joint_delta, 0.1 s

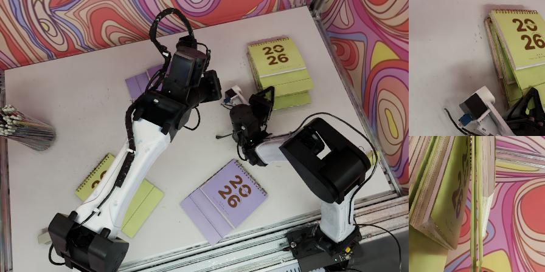R joints 24 124 49 55 69 -80, 439 -284 68, 68 -72 -12, 20 2 98, 6. L joints -41 127 120 -37 5 -34, 451 -96 193, 49 -54 -69, -27 -84 47, 13. Camera 142 4 790, 28 -7 -96, -25 -97 0

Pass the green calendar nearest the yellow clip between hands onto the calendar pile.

R499513501536504507494 L529434444444515526487
